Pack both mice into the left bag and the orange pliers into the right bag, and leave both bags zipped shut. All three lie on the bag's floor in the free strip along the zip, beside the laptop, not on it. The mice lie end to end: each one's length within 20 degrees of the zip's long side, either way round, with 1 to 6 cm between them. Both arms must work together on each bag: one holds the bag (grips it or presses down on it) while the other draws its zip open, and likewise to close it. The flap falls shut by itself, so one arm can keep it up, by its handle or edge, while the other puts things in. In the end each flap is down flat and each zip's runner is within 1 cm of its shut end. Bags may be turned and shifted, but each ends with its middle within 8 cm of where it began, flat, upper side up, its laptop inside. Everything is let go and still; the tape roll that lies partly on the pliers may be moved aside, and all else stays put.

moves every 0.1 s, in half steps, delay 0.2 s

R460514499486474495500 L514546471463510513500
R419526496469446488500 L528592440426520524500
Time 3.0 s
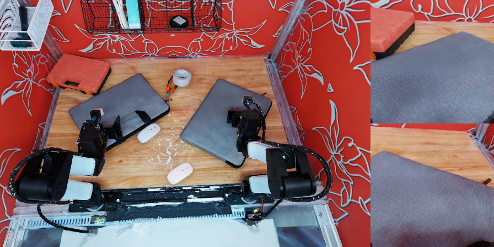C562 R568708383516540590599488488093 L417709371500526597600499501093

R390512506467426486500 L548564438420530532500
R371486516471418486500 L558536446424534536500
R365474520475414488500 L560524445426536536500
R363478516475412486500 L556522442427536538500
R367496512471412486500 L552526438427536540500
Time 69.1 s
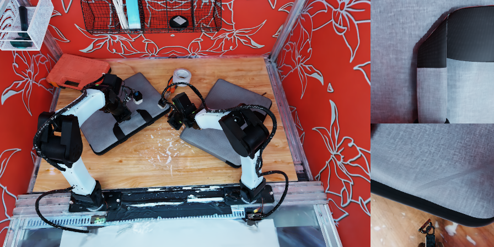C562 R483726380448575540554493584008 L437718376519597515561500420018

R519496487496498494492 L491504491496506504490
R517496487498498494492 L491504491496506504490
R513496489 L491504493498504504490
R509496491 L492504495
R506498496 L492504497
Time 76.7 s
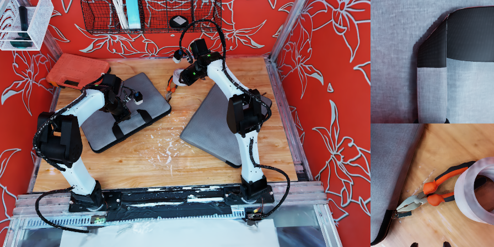C562 R499697414449581530567516573021 L436718376520597517556503417018

R669554347443584462505 L475502458490490503490
R669546347447582462507 L490504471490490501490
R663540344447580464505 L498506478488492501490
R657536342447576464508 L499506480488492501533
R657536342445574466505 L499506480488490501533
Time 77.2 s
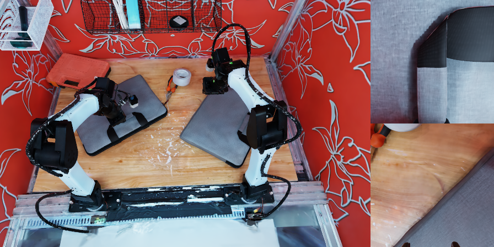C562 R529698396473592530596523515033 L432718372519596518555505416018

R647538347445568468507 L501504480490490499526
R637538351446560470500 L516504473487494493500
R605536368450542474500 L515506461481494493500
R579534380454528477500 L514508451477494494500
R538532397460506479500 L514488447475494494500
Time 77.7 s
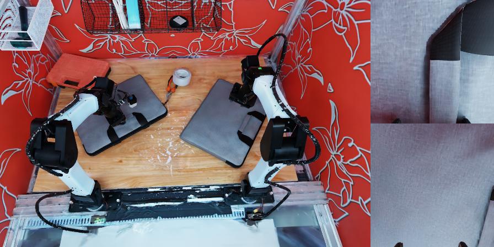C562 R560697382493597522589516457043 L429718374516597519556508417049

R511530409465492483500 L514466443473494494500
R494528416467484484500 L512436451475490494500
R490528421467480484500 L518404475487486491500
R488528421467480484500 L545390517505484486500
R488528421469478484500 L569392535513482483500
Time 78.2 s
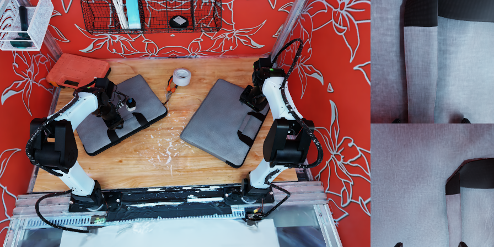C562 R569698379498598519580513442043 L427716367511599508556501417049

R491524428471480486500 L607416534511486483500
R498514444477486490500 L637438532507488481500
R503506464483492493500 L655458531503490482500
R504504476490496497500 L653464531501488482500
R501502484492498499500 L647460533503488482500
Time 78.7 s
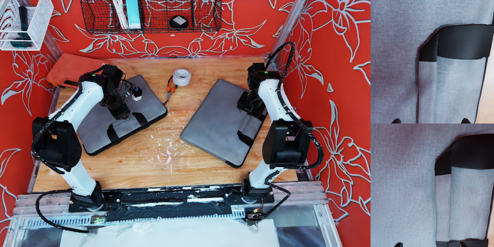C562 R568701371503600509585503447043 L438705373509599511557504418049

R497502490 L643454536506490479500
L624454529506490477500
L610456522506492477500
R498500504 L579458510504492478500
R498500504 L558460504505490480500
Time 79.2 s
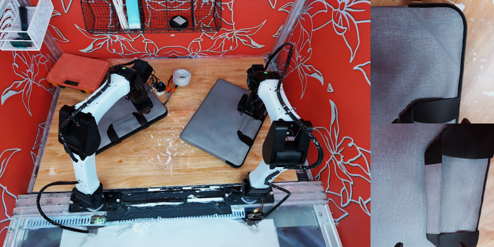C562 R568701368504600504586499448043 L459704380509599512555505416049

R498500504 L546460497503490480500
R498500504 L544460497503492480500
R498500504 L546460499504492478500
R498500504 L548460500504492478500
R498500504 L544466499502494478500
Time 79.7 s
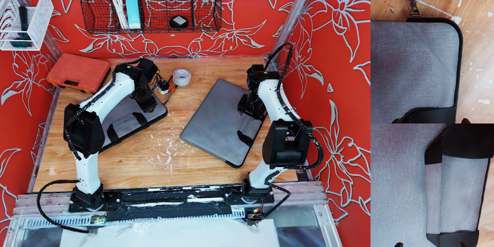C562 R568701368504600504586499448043 L462704381508599512556506417049

L536470497503496482500
L522480496501498486500
R498500504 L512486495501498492500
L506488498
L502488500
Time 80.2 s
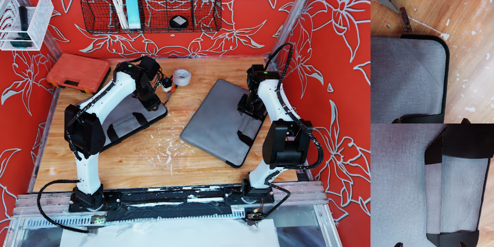C562 R568701368504600504586499448043 L467701381515598513559501419049

L500490500
L498494500
hold
L498504500
L498506498
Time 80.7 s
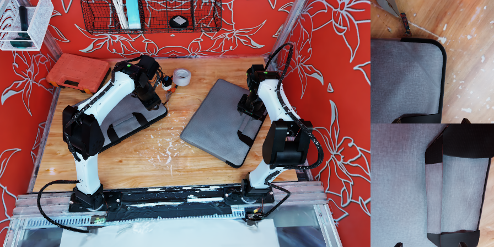C562 R568701368504600504585499448043 L468699381517597514559501419049

L498506498
L498506498
L496506500
L496506500
L496506500
L498506500
L498506500
L498504500
L498504500
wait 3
R503522514506498500500
R506544526512498501500
R509570517508498499500
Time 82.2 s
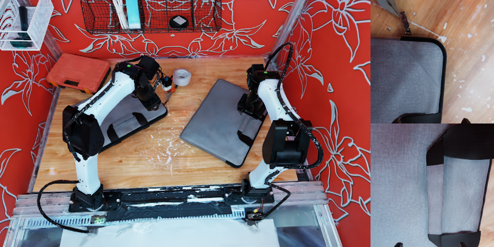C562 R568701369504600505585499448043 L467699381517598514559502419049

R510586501500498500500
R508578495
R510568493498498500500
R508550493498498500500
R507540491496498500500
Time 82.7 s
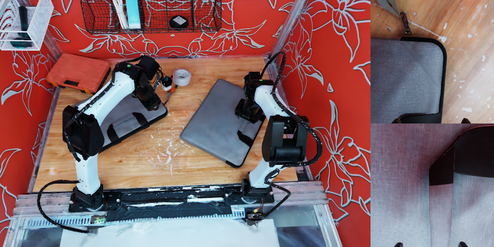C562 R568713370504600507586501448043 L467699381517598514559502419049

R505526490
R505518488
R505514486496506500460
R507514483496512500460
R492514479496524502478
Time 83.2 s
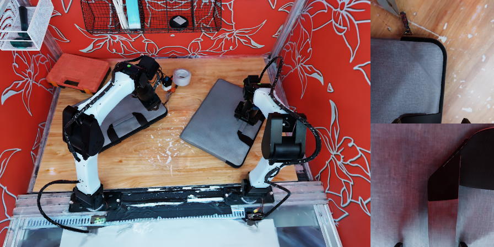C562 R569717371504600507586500448033 L467699381517598514559502419049

R482512473496536502482
R469512464496550502482
R461510457496558502482
R456510453496562502490
R458510451496562502490
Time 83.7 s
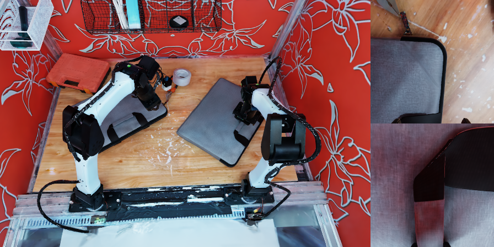C562 R566717369505600506580500440018 L467699381517598514559502419049

R460508449496560502490
R462508449494558502490
R466508452494554502490
R471508456494548502490
R479508459494540502490
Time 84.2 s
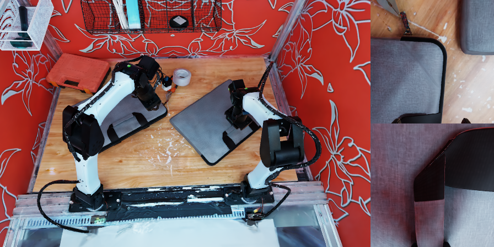C562 R557717365507600506561500421018 L467699381517598514559502419049

R483506461494532502490
R491508467494526502490
R498508470494520502490
R505508460488516499532
R508506447482514497532
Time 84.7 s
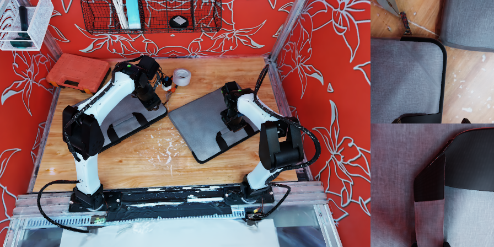C562 R553717363508600505549501413018 L467699381517598514559502419049

R510480445482512497526
R512454449482504495500
R507422481494474500500
R501396514508446503500
R536414525510408505500
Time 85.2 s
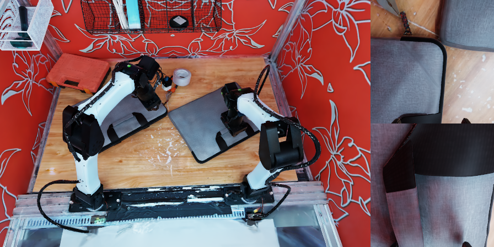C562 R553715359507600498545495411049 L467699381517598514559502419049

R574446523506382504500
R610476518500366500500 L498500502500496500500
R616488519500356500500 L498500502498492500500
R608488528504346502500 L529502486498492500500
R611494532502340504500 L562506469498494500500
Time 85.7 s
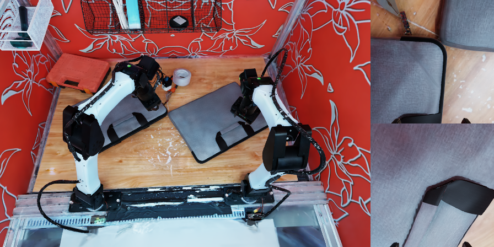C562 R564703367501600508583503444049 L467699381517598514559502419049

R615496530502336506500 L602506448496500502500
R617496529503332508500 L626508437496502502500
R621494537505330508500 L634508436498502502500
R624494545509328507500 L630506438498502502500
R616508548510330505500 L621510453500504500505
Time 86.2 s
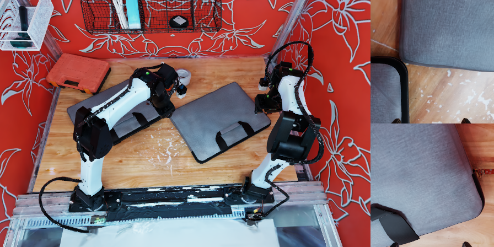C562 R587701375494599508599504516049 L485702372516598511556500417049

R606522546512332503500 L614516465500504500505
R570546523506346506487 L587530489498502502517
R534564501501360508487 L569540509498500504515
R501564482495392512488 L546538521498498502516
R488550475493420513494 L532530526500498502509
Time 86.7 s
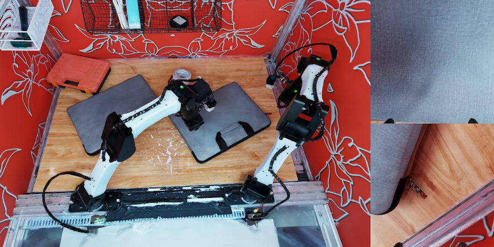C562 R610705387489599507553500585041 L512708363518598509548499412063

R484526479495450512500 L515510515500498502505
R486514479495472510500 L507496508
R486510479495484510500 L496490500
R485510481493490511500 L496488500
R485510481493494511500 L496488500
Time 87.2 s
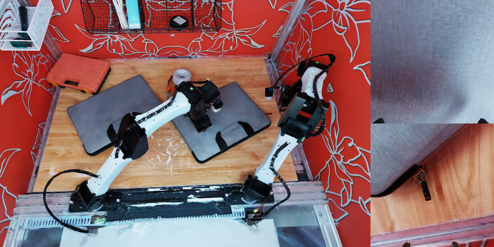C562 R611711386486599502516501599032 L518714366517598508548499412075

R484510479493496509500 L498488502
R487508481493498509500 L498492502
R489508483492498507500 L498492502
R493504488496500504500
R495504492
